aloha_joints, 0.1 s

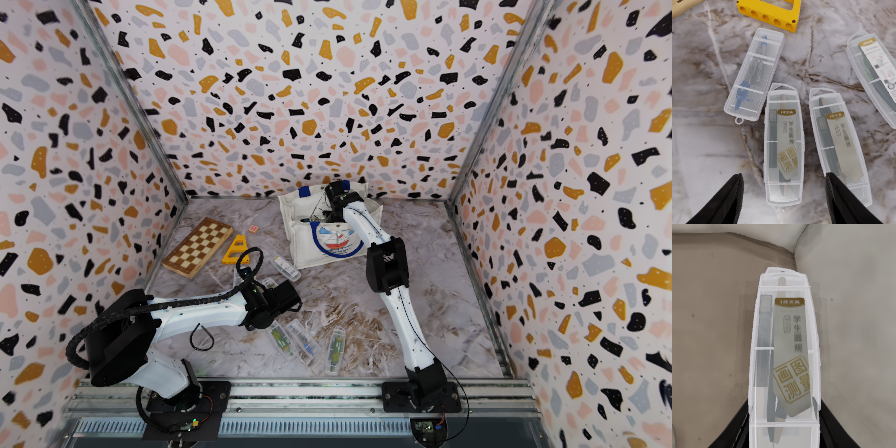R joints 23 151 143 -62 -15 -76, 519 -36 54, 20 37 -91, 95 16 28, 40. L joints -54 87 48 -44 -40 -80, 238 157 73, 57 30 -76, 47 -88 1, 60. Camera -148 -63 884, 65 -1 -76, 0 -100 2
[-0.942, 1.526, 0.833, -0.763, -0.692, -1.392, 0.66, 0.397, 2.641, 2.497, -1.081, -0.270, -1.334, 0.44]

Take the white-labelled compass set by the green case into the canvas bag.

[-0.942, 1.526, 0.833, -0.763, -0.692, -1.392, 0.65, 0.401, 2.652, 2.493, -1.108, -0.263, -1.340, 0.38]
